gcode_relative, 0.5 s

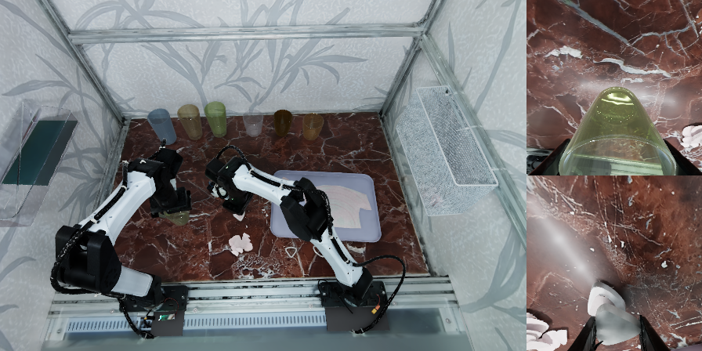R 286 44 39, -1 -1 -100, 88 -48 0, 36. L 241 241 122, -1 0 -100, 21 -98 0, 72. Camera -132 -36 963, 51 0 -86, -2 -100 -1

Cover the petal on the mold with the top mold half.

T1 G91 G1 X-0.4 Y-0.9 Z-10.3 A0.0 B0.0 C0.0 S23.6
T2 G91 G1 X0.0 Y0.0 Z0.0 A0.0 B0.0 C0.0 S51.9
